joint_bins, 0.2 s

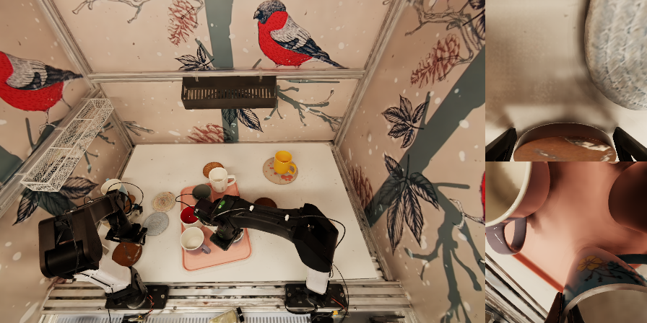R joints 63 103 79 -62 1 7, 161 1 94, 3 6 -100, 83 -56 0, 6. L joints 21 91 45 -51 -3 28, 189 389 14, -16 2 -99, -13 -99 0, 92. Camera -127 -65 877, 65 1 -76, -1 -100 -1

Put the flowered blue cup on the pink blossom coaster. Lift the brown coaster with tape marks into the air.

130 126 135 114 129 130 0 131 126 125 128 128 131 255
